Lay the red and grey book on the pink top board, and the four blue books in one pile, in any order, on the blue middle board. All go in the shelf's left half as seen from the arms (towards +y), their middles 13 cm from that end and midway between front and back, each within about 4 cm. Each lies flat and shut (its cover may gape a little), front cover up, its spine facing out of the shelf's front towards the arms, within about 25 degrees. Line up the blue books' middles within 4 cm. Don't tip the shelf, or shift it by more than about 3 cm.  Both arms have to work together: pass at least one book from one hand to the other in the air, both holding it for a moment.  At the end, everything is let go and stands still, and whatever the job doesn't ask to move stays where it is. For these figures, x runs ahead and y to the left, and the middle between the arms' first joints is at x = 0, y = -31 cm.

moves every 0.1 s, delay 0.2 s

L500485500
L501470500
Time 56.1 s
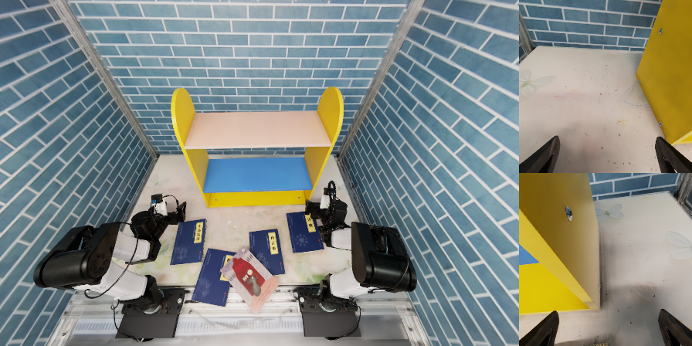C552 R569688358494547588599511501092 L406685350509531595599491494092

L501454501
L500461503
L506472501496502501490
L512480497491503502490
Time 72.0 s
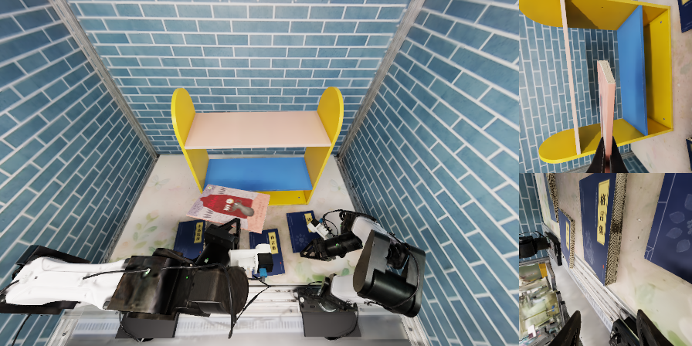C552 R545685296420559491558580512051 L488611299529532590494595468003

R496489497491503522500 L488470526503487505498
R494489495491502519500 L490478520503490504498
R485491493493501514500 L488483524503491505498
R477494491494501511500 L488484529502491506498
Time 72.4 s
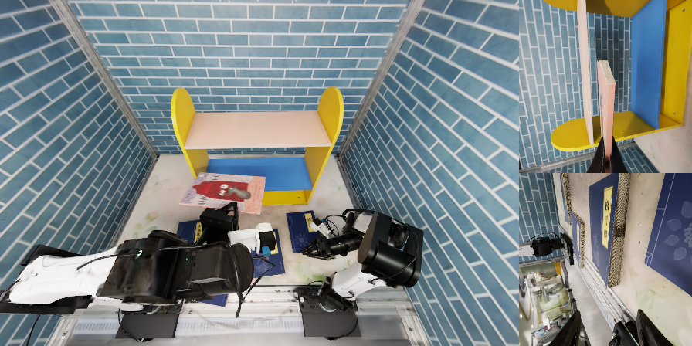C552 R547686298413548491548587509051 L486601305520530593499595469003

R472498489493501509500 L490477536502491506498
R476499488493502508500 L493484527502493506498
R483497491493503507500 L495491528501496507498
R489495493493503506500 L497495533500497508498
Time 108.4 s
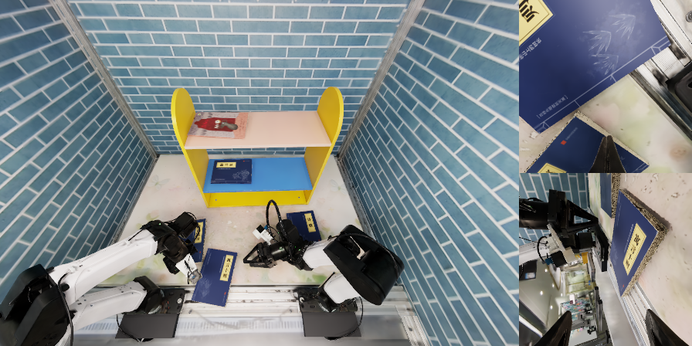C552 R491687289408528472528596503068 L436697289511599488431499428000

R476509510507503504500 L499518502
R480502510507503505500 L500517503
R484497508507503505500 L500512503
R486500507505503503500 L499508503
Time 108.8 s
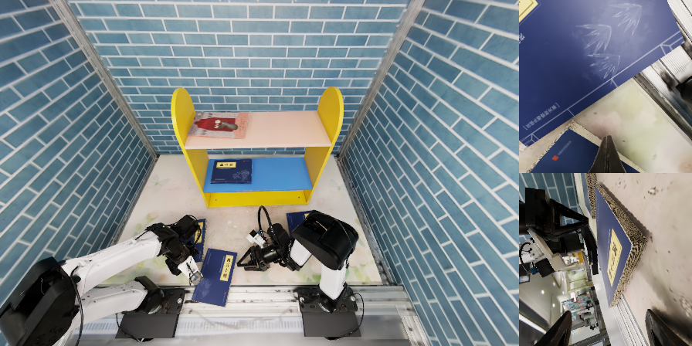C552 R485695288409529469530595501068 L436702289511599488431499428000

R487502504503503502500 L499504502
R487503504503503501500 L498503500
R482502503502503501500 L497503499
R478500503502503501500 L497503498
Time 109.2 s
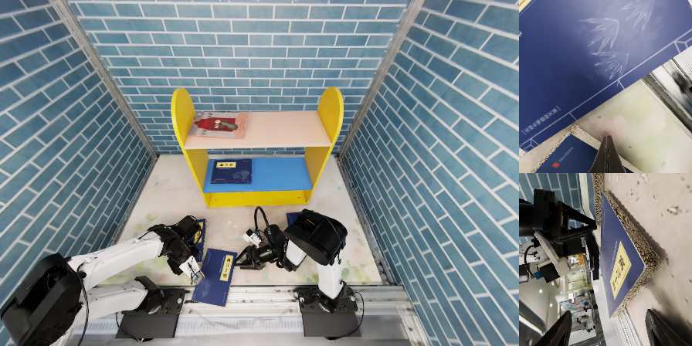C552 R481696289409528470528596504068 L437704290512599489431501428000

R479497503502503501500 L497502499
R484495503501503500500 L498502499
R487492504501504500500
R488491504501503500500
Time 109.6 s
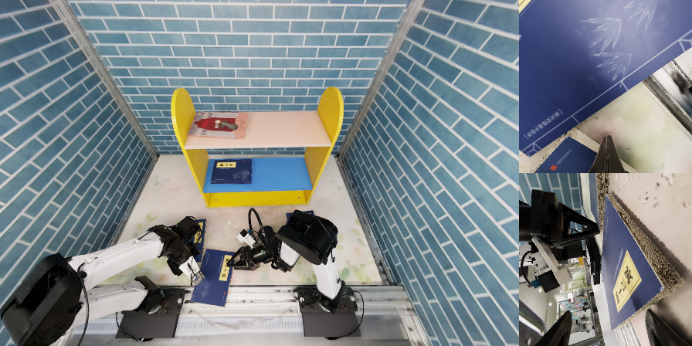C552 R475696289409527470527596505067 L436704290512599489431500428000

R487489503501503500500
R487487503502503500500
R486480503502503501500
R486474503502503501500
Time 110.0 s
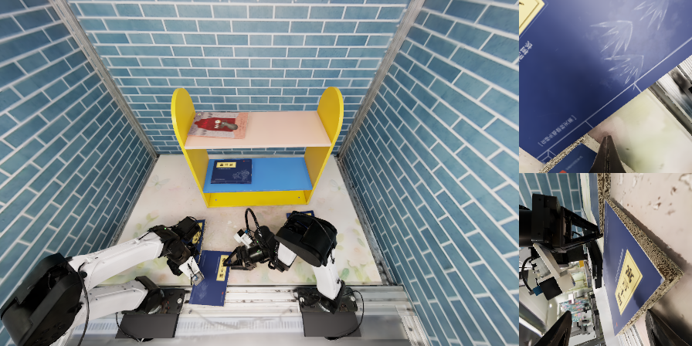C552 R472696289409528470528596504067 L436704290511599489431500428000

R482476503502503501500
R479480503501503500500
R477489502
R477494502500503499500
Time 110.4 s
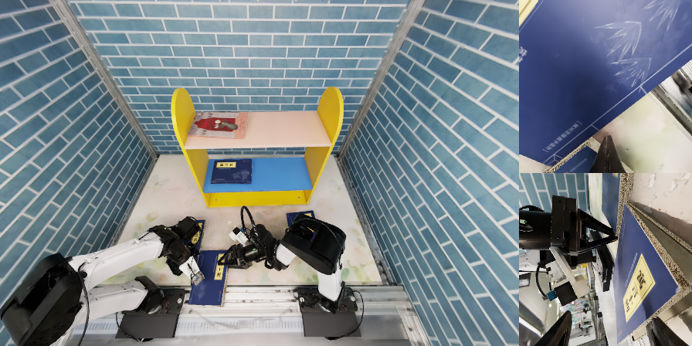C552 R467690289408527471526596506067 L436704290511599489431500428000

R484499503501503499483
R492505504501503499483
R499511504500503498474 L495491501500500500514
R501513503500503499483 L490482502500500500509
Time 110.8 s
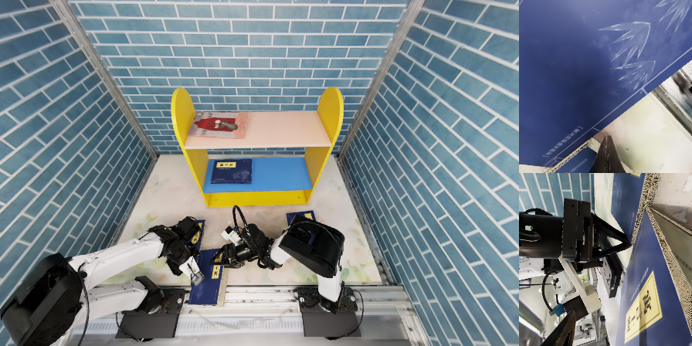C552 R461687288408527470526596506056 L436704290511599489431500428000

R501510504501503500474 L487474503500501500512
R501508505502503501482 L487468505501503499500
R501505505502503502473 L504468500503506496517
R501504504502503502482 L519469493504509492514
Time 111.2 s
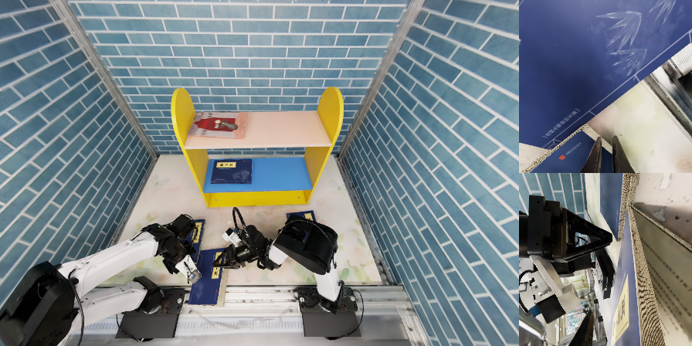C552 R461692288409529470529596505022 L433700291512599490434500425012

R501503504503502502494 L533470489506510489508
R500499504503502503500 L528477492503506490500
R500494504503502503500 L532476493504504488513
R500490504504502504500 L536474494504504487513
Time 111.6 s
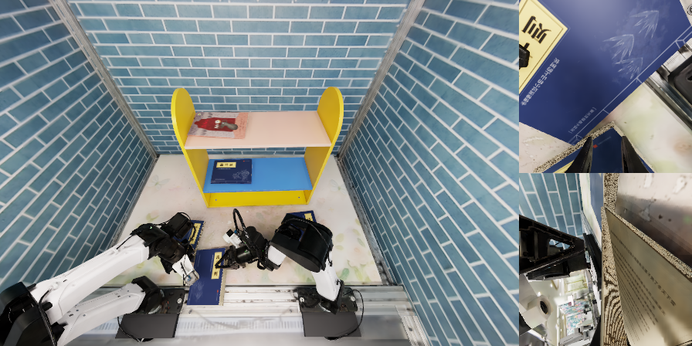C552 R461695288409530470530595503002 L437693289517598495428509431027

R500487504504502504498 L544469493507506484507
R500487504503502504498 L536473498505503486500
R508481507504502503498 L537473499506502485513
R516474510504502503498 L541471499506503484513
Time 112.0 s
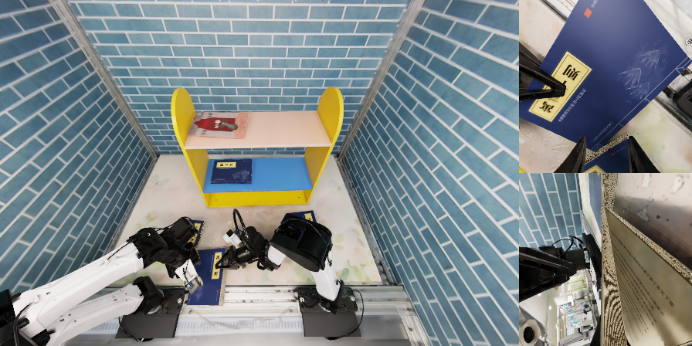C552 R461695288409530470531595503002 L445687286525597498424518437040

R523470512504502503498 L547467498509506481508
R530471513504500502498 L548465502510506479510
R537479512503499501498 L547466505510506477509
R537486508502498499498 L543469506509505479505
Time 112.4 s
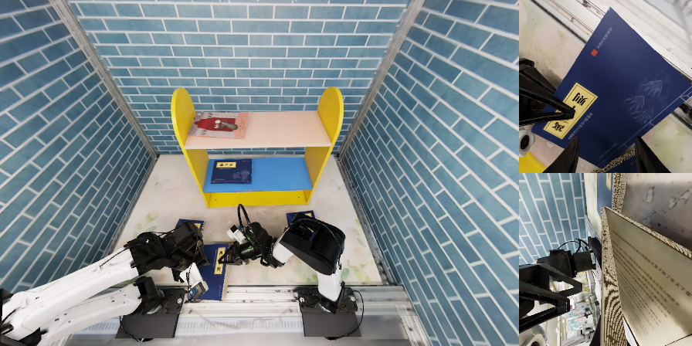C552 R465689292408529474530595503002 L454683284534594501424529442055

R539488506502497499498 L541470508510506478506
R540489504502496498498 L539472509511508477506
R538489502502495499498 L535474509511508477500
R540490502502495499498 L531480509511510477500
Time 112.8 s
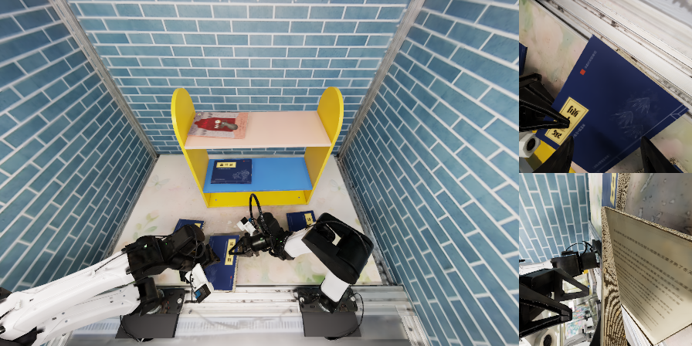C552 R476684298408530476530595504002 L462678285547588507426543448066

R542491501501495498498 L528483511512511478500
R538491500500495499498 L526483511512511479500
R537486502501495500498 L525482515513511477506
R538485501501494500498 L524482516514512476506
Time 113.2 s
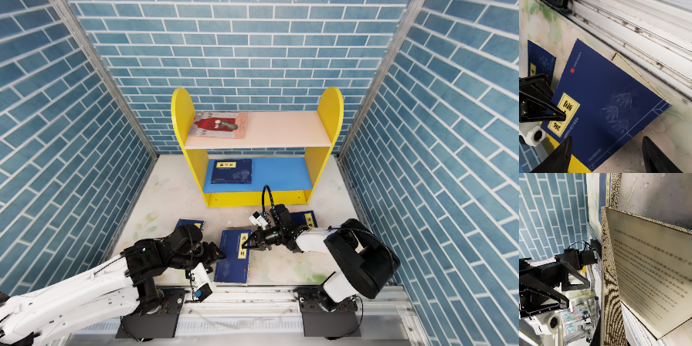C552 R488681303408533478533594504002 L468676287560579510431557456067

R536485500501494500498 L522482515514512477500
R534485496500494501498 L521481514514512477500
R531487490499493501498 L520480513514512478500
R527489488497493501498 L517482513513511480500
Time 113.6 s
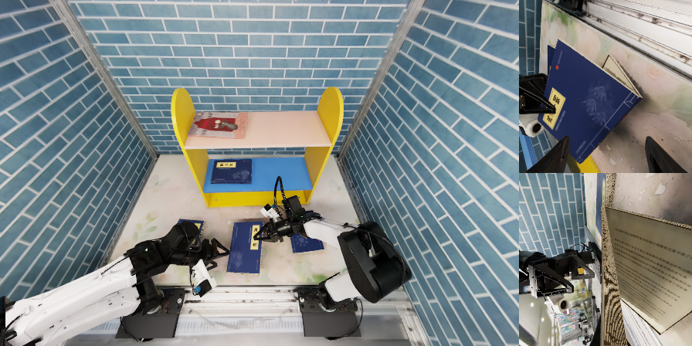C552 R499678310409536479535593507002 L470678291571569511438570464073

R523491488496494502498 L516481510512511482500
R518491487495495502498 L515480509512510484500
R512491486495496503498 L514481506510509487500
R507492487495497503498 L512483506510508487500
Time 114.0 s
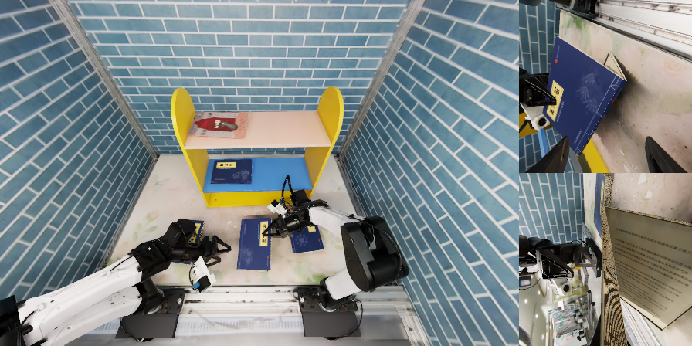C552 R507676312410538477536593511002 L472678295579560511445579472073

R503493488495498503498 L510485508510508486500
R501494490495499503498 L508488509510508486500
R500494492495499503498 L509487509511508486500
R500494493495500502498 L510484509512509485500
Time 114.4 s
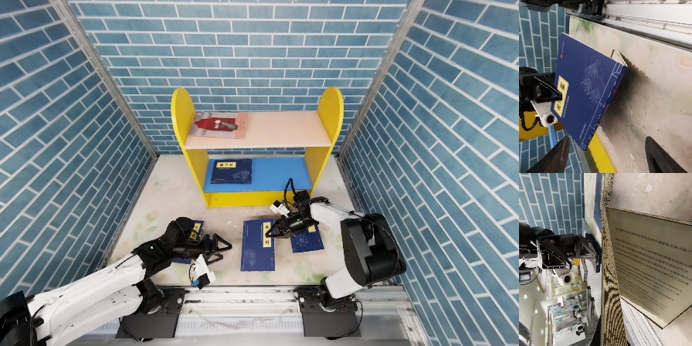C552 R509675311411537475535593512002 L473678297584554511450583476073

R500494494495500502498 L510483508512509485500
R500494495496500502498 L509482506511507488500
R500495497498500502498 L509482503510506490500
R499496499 L508482501508505492500
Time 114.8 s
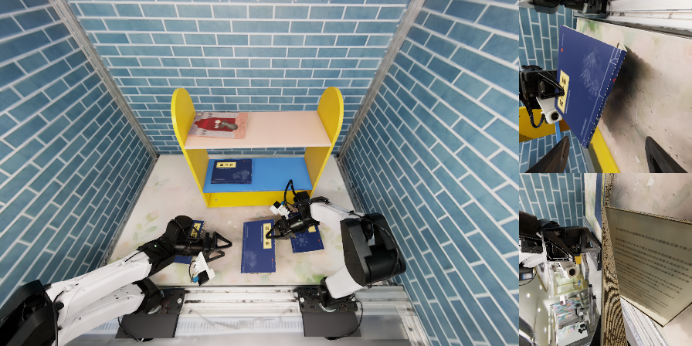C552 R509675309411536473535593510002 L473679299588547510455587481073

R499498500 L506484501507505493500
L505487500506504494500
L505487500505504495500
L504489500505503496500
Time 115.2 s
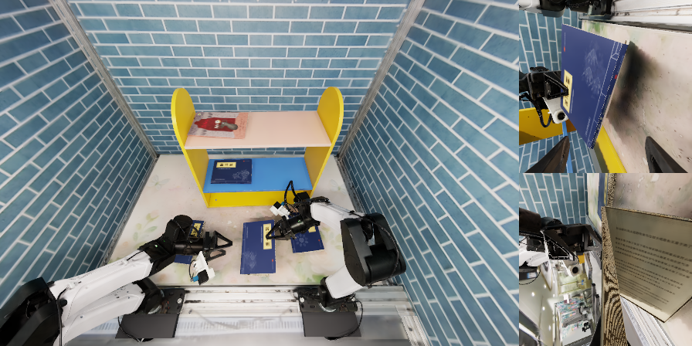C552 R509674309410534473534594508002 L474677300589544509458589485073

L503492500503502497500
L502494501502501498500
L502496501
L501498501
